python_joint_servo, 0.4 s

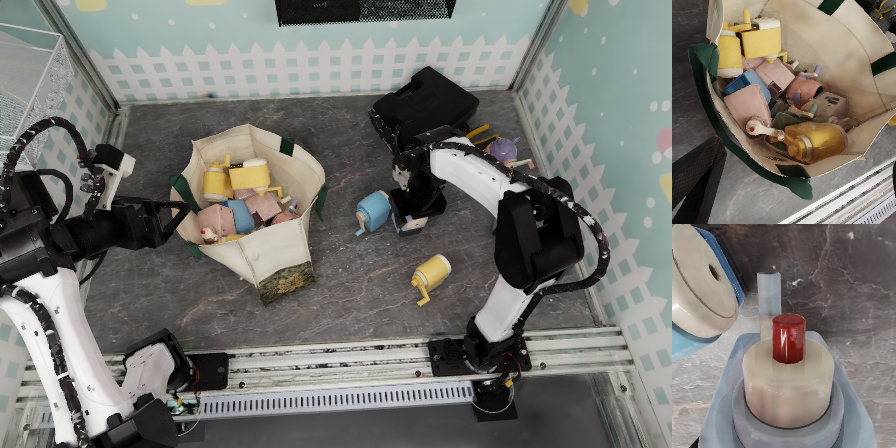R joints 20 99 74 -65 0 8, 285 -195 80, -1 0 -100, 22 -98 0, 56. L joints 25 51 70 -76 53 23, 204 257 304, 65 -56 -51, -39 -83 41, 92. Camera -158 1 873, 49 -3 -87, -6 -100 0
right.servo_j([0.356, 1.734, 1.291, -1.131, 0.007, 0.140])
right.gripper.move(0.056)
left.servo_j([0.434, 0.882, 1.219, -1.333, 0.921, 0.393])
left.gripper.move(0.092)

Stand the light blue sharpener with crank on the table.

right.servo_j([0.377, 1.738, 1.208, -1.053, 0.036, 0.165])
right.gripper.move(0.015)
